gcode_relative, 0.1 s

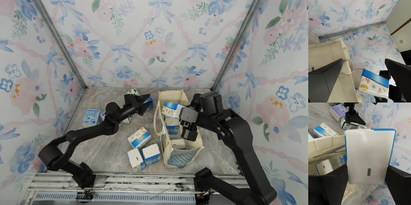R 220 -186 367, 65 38 -66, 76 -28 59, 52. L 334 -18 331, 49 -84 23, -31 8 95, 85. Camera -126 -51 867, 63 1 -77, 3 -100 1

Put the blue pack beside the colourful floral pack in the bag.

T1 G91 G1 X0.0 Y-2.1 Z-3.3 A-1.3 B0.5 C0.1 S11.2
T2 G91 G1 X3.7 Y0.4 Z-1.2 A1.1 B-0.3 C0.6 S85.3
